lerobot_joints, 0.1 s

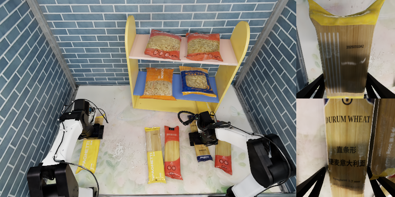R joints 16 93 49 -31 3 13, 301 -224 14, 25 1 -97, 5 -100 0, 92. L joints 6 81 64 -59 2 5, 286 328 127, 24 0 -97, 1 -100 0, 79. Camera -114 59 882, 64 0 -77, -1 -100 -1
{"right_j1.pos": 16.4, "right_j2.pos": 93.3, "right_j3.pos": 48.7, "right_j4.pos": -30.7, "right_j5.pos": 3.5, "right_j6.pos": 13.0, "right_grip.pos": 99, "left_j1.pos": 5.8, "left_j2.pos": 80.9, "left_j3.pos": 63.8, "left_j4.pos": -58.9, "left_j5.pos": 1.7, "left_j6.pos": 5.0, "left_grip.pos": 86}

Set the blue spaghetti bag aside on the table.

{"right_j1.pos": 16.2, "right_j2.pos": 94.1, "right_j3.pos": 48.8, "right_j4.pos": -30.7, "right_j5.pos": 3.7, "right_j6.pos": 13.3, "right_grip.pos": 90, "left_j1.pos": 5.8, "left_j2.pos": 80.9, "left_j3.pos": 63.8, "left_j4.pos": -58.8, "left_j5.pos": 1.7, "left_j6.pos": 5.0, "left_grip.pos": 75}
